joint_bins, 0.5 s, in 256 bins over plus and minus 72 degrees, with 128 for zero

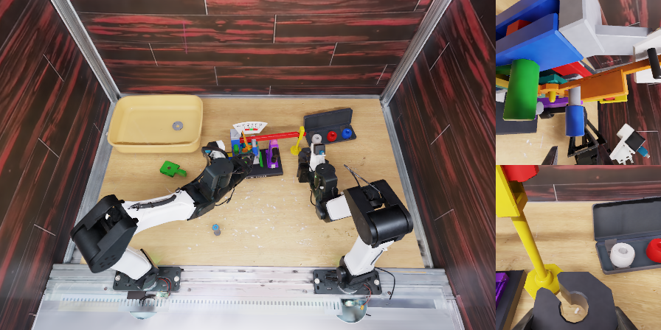R joints 16 99 24 57 7 7, 399 -208 79, 94 14 -33, 12 -99 -8, 55. L joints -48 88 44 25 -13 -74, 336 -3 180, 79 -52 -33, 6 -46 89, 30. Camera -137 -15 981, 49 2 -87, 2 -100 -1

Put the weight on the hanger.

128 128 128 128 128 128 36 128 128 128 128 128 128 81
